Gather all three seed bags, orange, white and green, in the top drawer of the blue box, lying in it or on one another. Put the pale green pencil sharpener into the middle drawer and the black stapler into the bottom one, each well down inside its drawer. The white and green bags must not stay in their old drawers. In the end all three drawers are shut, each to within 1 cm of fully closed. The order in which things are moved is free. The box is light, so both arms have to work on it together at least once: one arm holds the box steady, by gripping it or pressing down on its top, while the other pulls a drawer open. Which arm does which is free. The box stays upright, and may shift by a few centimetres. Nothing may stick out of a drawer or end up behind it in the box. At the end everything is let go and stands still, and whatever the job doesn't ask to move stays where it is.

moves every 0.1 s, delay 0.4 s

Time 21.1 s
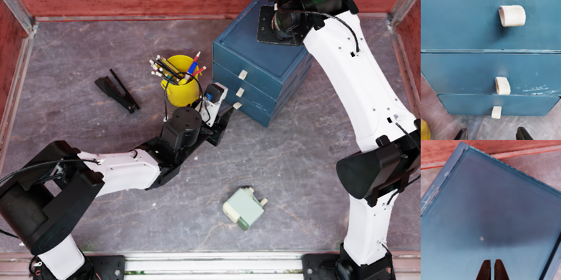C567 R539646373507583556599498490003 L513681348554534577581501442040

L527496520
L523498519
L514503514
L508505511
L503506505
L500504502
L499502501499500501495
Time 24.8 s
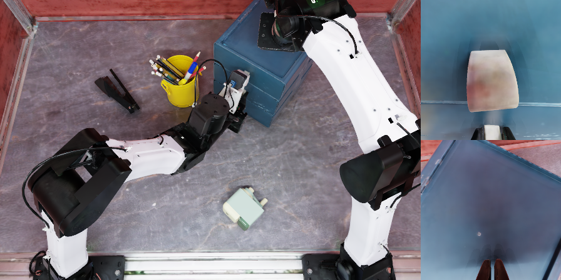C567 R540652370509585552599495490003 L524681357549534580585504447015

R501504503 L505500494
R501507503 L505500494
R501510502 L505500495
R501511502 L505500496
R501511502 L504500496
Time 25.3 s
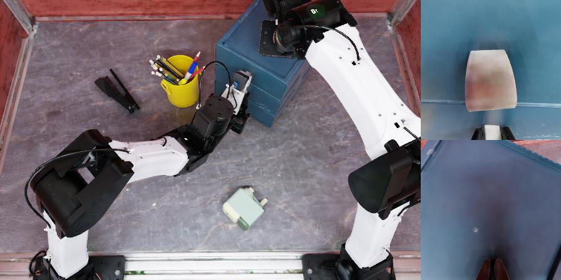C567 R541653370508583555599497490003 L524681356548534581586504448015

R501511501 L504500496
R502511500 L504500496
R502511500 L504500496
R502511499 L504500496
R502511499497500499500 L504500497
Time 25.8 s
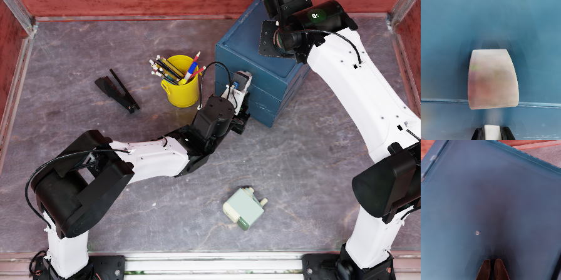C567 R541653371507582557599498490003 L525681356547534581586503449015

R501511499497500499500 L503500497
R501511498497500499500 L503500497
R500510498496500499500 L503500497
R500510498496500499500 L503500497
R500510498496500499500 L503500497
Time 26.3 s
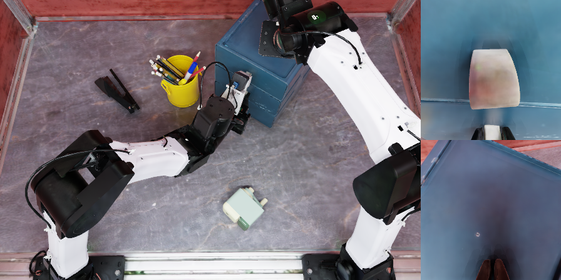C567 R540653371507581558599499490003 L525681356547534581586503449015

R500510498496499499500 L496500488
R500510498496499499500 L488500480
R500510498496499499500 L479500468
R500510498496499499500 L475500462500503500500
R500510498496499499500 L479500469
R500510498496499499500 L479499469
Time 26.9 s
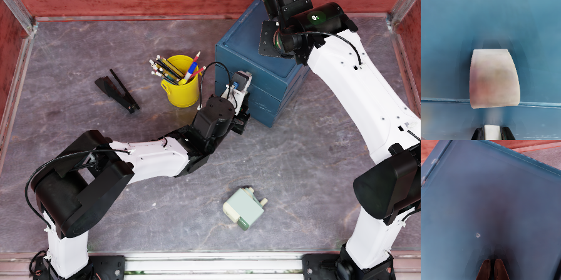C567 R540653371507581559599499489003 L524681355548534581586502449015

R500510498496499499500 L478499467501503499500
R500510498496499499500 L478499467501503499500
R500510498496499499500 L477498467501504499500
R500510498496499499500 L476498466501504500500
R500510498496499499500 L477498468501504500500
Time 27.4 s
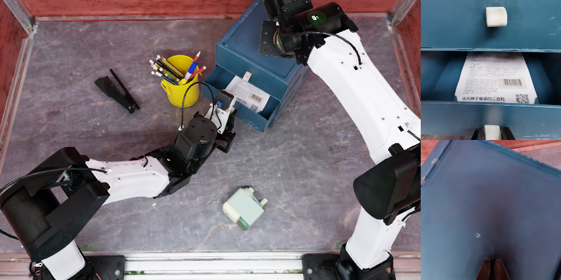C567 R540653371507581559599499489003 L515681341549535580585502448015

R500510498496499499500 L477498467502503500500
R500510498496499499500 L476498467502503499500
R500510498496499499500 L481497473502503499500
R500510498496499499500 L486497481502503500500
R500510498496499499500 L491497487502502500500
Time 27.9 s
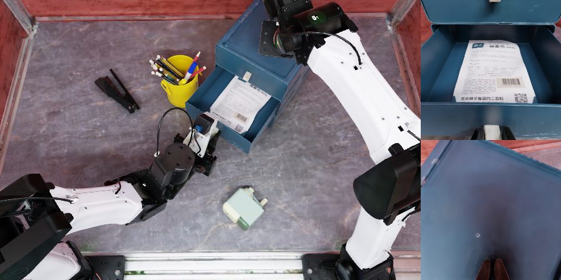C567 R540653371507581559599499489003 L505681328551535579584501445015

R500510498496499499500 L494497491
R500510498496499499500 L496497494
R499495497496500499500 L498497498502502500500
R499480496496500499500 L498497499502502500500
R498470496496500499500 L498497499502502500500
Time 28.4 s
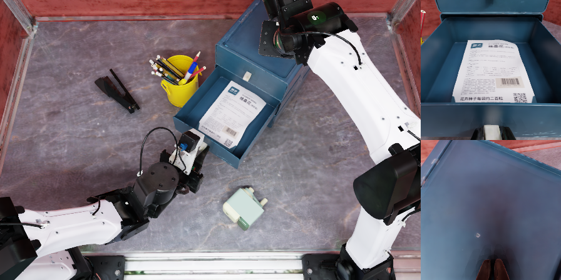C567 R541653371507581559599499489003 L500681320552535578583501445015

R490471484498504503500 L499497500502502500526
R482475473499507506500 L500497501502501500526
R476483465498509507500 L495497507503496500515
R473483464499511508500 L481497507503490501517
R474481467501514509500 L474496501503489501517
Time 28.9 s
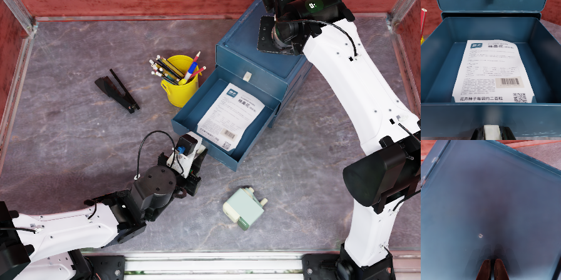C567 R540649371509584554599497488003 L501681317556535575580500440025

R475484468502516510500 L470496495502489501510
R485483479503513507500 L474498500502488502500
R485488480503513507521 L477504508500487504500
R484492479503514508521 L479510514499486505500
R480497476503515509511 L480510515499486505500
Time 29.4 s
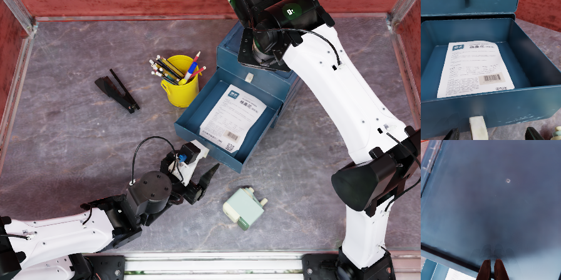C567 R528651356508590544598502478003 L502678311564532570574498433055

R475502472502514509500 L480508515500486504500
R475501472502515510500 L481507515500486504500
R477496476504515511500 L482506514500487503500
R484489484505512511500 L486504512500489502500
R485487487506510511500 L489502510501491502500
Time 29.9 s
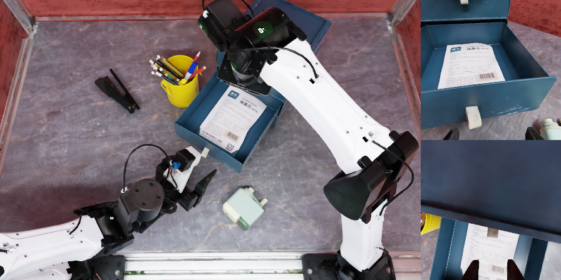C567 R519657345509593536593505465023 L501677309564532570574499433056

R486485490506509511500 L491501508501493501500
R485484490506508510500 L494501506501496501500
R485484491506506510500 L497501503
R488484493506505509500
R491484494505504508500
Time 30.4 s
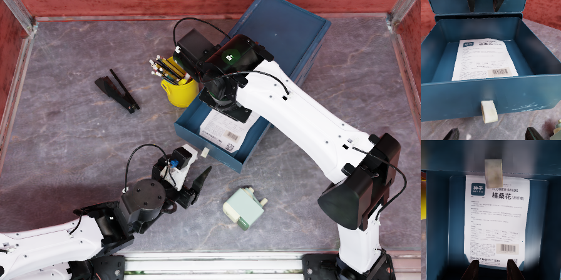C567 R513664337510594532587507452023 L497679312557533575580501440056

R491482496506504508500
R491481496506503508500
R491482496506503508500 L502499499
R491481496506502508500 L502499499
R493479498506502507500 L501498500
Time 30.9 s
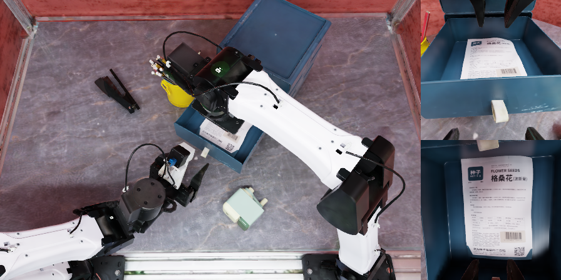C567 R510666333509595530584509446023 L496679313554534577581502442056

R494477499506501507500 L501498500
R496476501506500506500 L502498499
R496476501506500506500 L501498500
R497476501506499506500 L501498500
R497476502506499506500
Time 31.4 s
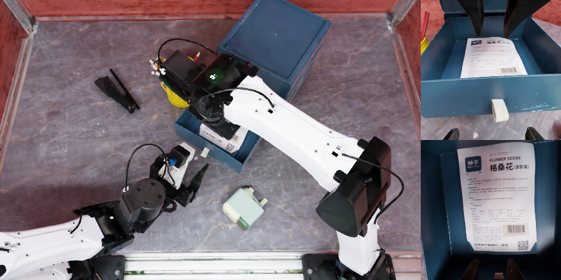C567 R508668331508595529582511443023 L496679313554534577581502442056

R497478502506499505500
R497484502505500504500
R497492502503500502500
R498498503
R500499503
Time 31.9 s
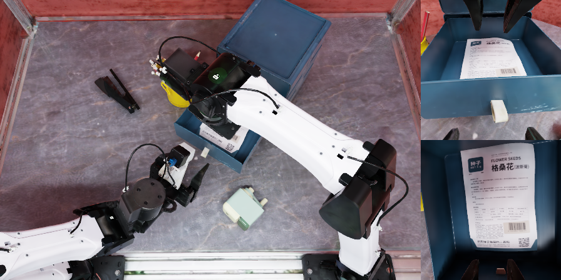C567 R508664331505595532581515444023 L496679313555534577581501442056

R500500503
R501501502
R501502502
R501502501
R500502501
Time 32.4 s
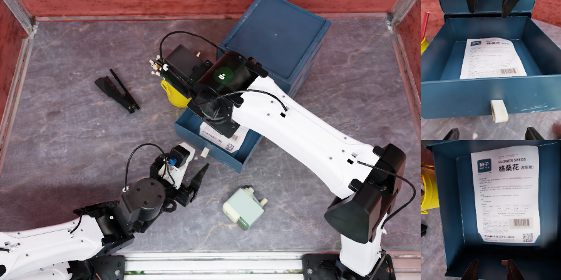C567 R507662331502594534581519444023 L496679313555534577581501442056

R500502501
R500502500
R500503500
R501504500
R501503500
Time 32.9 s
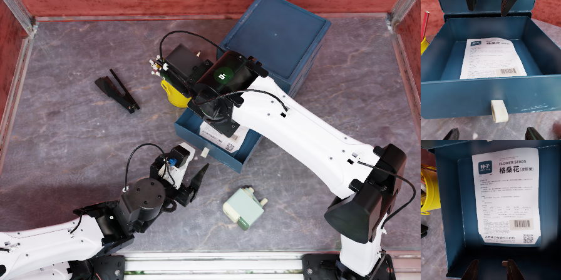C567 R507661331502594535581519444023 L496679313555534577581502442056

R501504500
R500503500
R500503500
R500503500
R501502500
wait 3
R511508492492497500500
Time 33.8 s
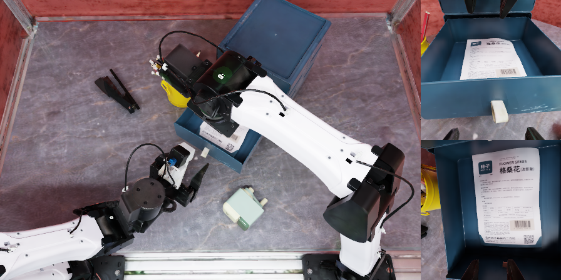C567 R507662331503594535581518444023 L496679313555533577581502442056

R522515484484494501500
R530522477478491502500
R533518474476490504500
R520518477481491504500
R509521481486492503500
R501517485491494503500
R498518490494495502500
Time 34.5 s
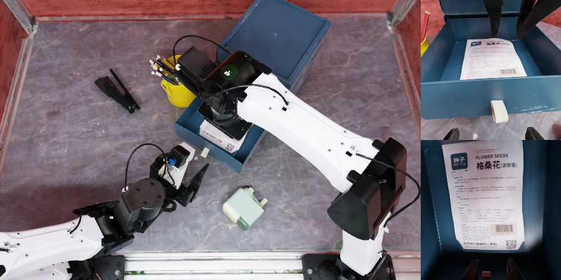C567 R515671328505598518583506444023 L496679313555533577581502442056

R496517495497497502500
R497518496497497501500
R497518496497498501500
R497514497497498501500
R497514497497499501500
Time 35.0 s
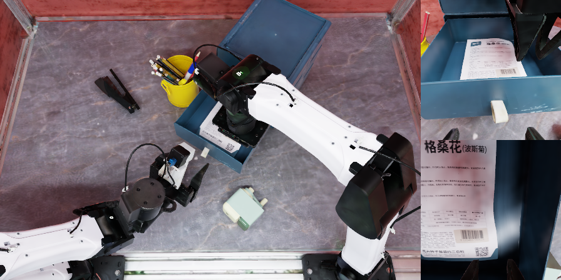C567 R519678324505600506586499448023 L496679313555533577581502442056

R498513496497499501500
R498513495497499501500
R498513495497499501500
R498513496498499501500
R498513496498499501500
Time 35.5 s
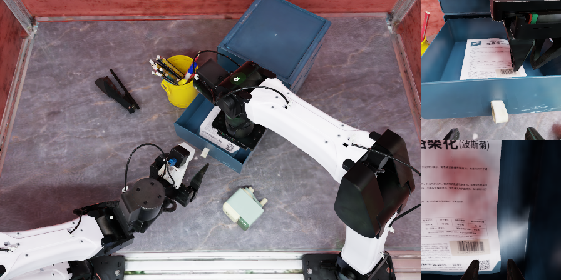C567 R519683325505600506586498449023 L496679313555533577581502442056

R498511496497499501500
R498507496498499501500
R498505495497499501500
R499504495497499501500
R499504494497499501500
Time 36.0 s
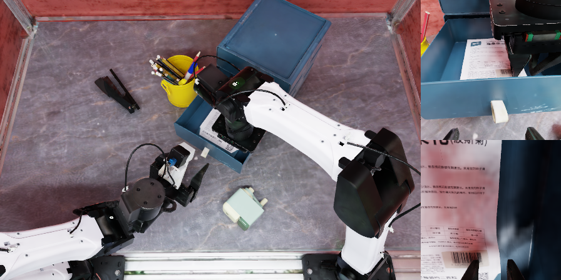C567 R519686325506600506586498449023 L496679313555533577581502442056

R499504494497499501500
R500504495
R499502497
R500502497
R500502497
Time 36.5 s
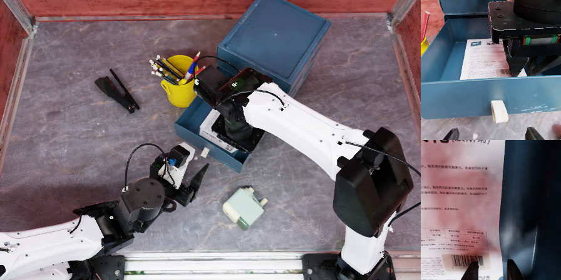C567 R518687324505600505586498449023 L496679313555533577581502442056

R500501498
R501501498
R501501498
hold
hold
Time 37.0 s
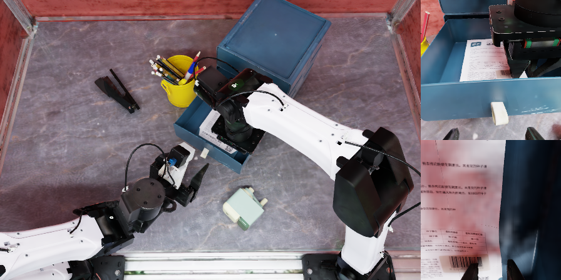C567 R518687324504600504586498449023 L496679313555533577581502442056

hold
R501500499500500499495
R501500499500500499495
R502500499500500499494
R503500498499500499494
R503500498499500499495
R502500499500500499494
R502500499500500499495
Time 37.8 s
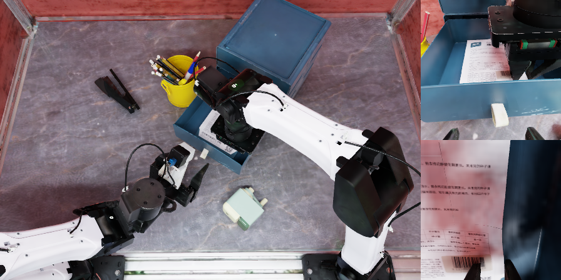C567 R518688324503600504586499449018 L496679313555533577581502442056

R501499500500500499495
R500499501501500500495
R500499501501500500495
R500499502501500500495
R500499502501500500507
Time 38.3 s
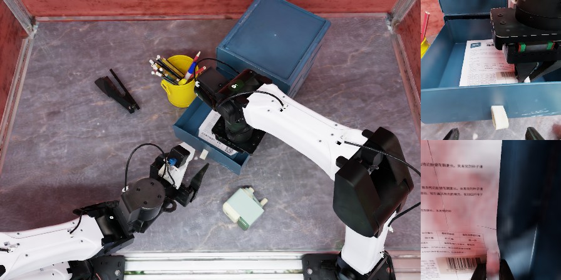C567 R518688323504600503586498449009 L496679313555533577581502442056

hold
hold
hold
hold
hold
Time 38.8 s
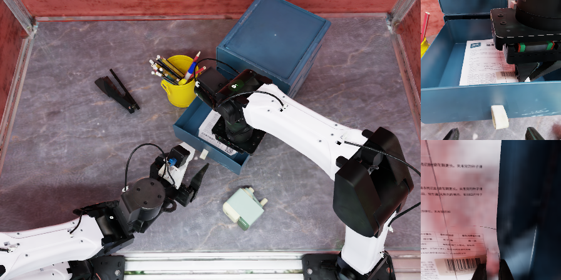C567 R518688323504600503586498449009 L496679313555533577581502442056

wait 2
R500484502504501498500
R501469503506502496500
R501457504511501495500
R500451503515500495500
R502452500519497495500
R502451500523495495500
R502449502526493496500
R501450504528493497500
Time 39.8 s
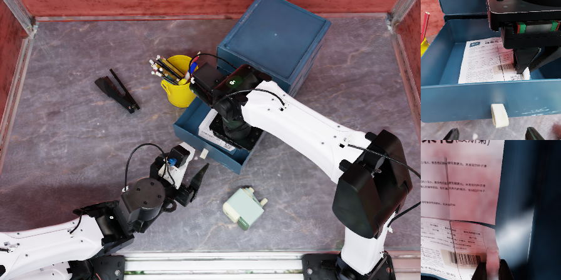C567 R517681324508599510587498451009 L496679313555533577581502442056

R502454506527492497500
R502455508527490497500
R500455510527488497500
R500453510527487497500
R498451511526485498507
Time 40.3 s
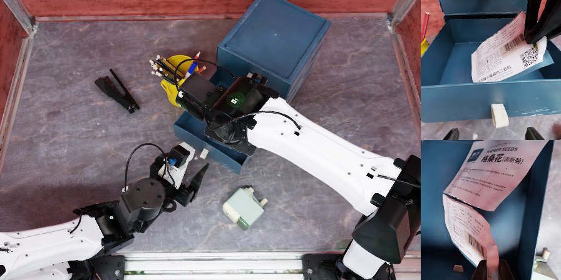C567 R516666322510592537592506462009 L496679313555533577581502442056

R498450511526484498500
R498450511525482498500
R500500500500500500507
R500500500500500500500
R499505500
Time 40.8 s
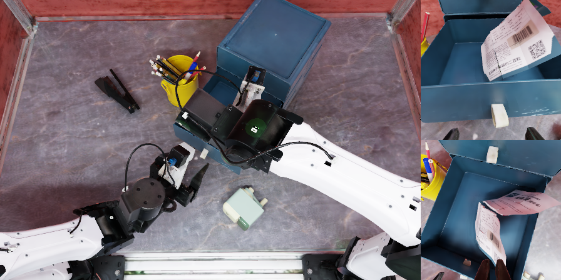C567 R516653324504578562598509482004 L496679313555533577581502442056

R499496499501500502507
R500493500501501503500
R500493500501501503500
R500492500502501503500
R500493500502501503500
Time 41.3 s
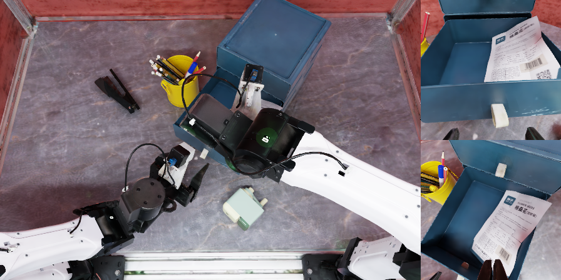C567 R517652324503576565599506488000 L496679313555533577581502442056

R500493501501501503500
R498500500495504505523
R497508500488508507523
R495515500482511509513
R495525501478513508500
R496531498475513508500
